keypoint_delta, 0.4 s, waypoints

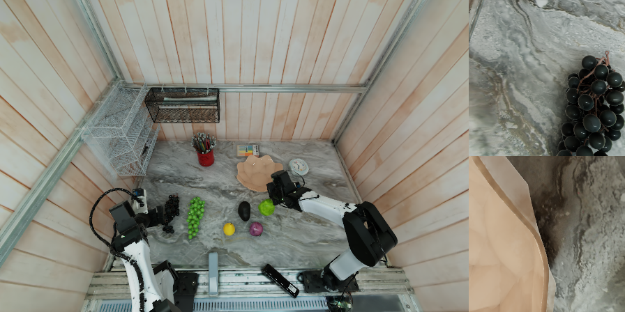R 172 833 461, -21 78 59, 25 63 -74, 3. L -343 760 323, -12 71 70, 98 -1 18, 91. Camera 910, 0 78 63, 100 0 0

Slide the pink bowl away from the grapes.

R645482407496487510493484519 L500500500504500501496500499
